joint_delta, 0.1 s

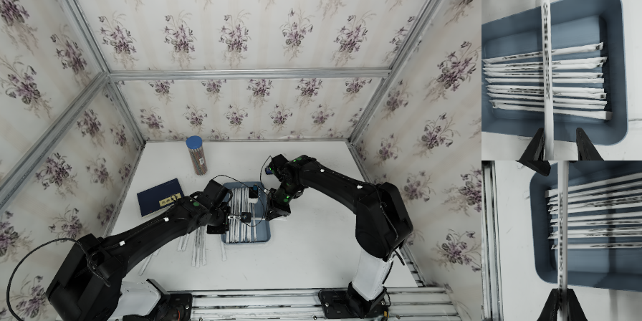R joints 29 112 85 -67 -30 -52, 256 -52 101, -29 42 -86, 94 -5 -34, 7. L joints -36 82 49 -31 10 59, 249 92 88, 25 -38 -89, -96 5 -29, 30. Camera -60 51 789, 65 -1 -76, -2 -100 0

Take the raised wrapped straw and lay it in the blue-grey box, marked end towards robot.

R503502503498490501499 L496497500527511500500
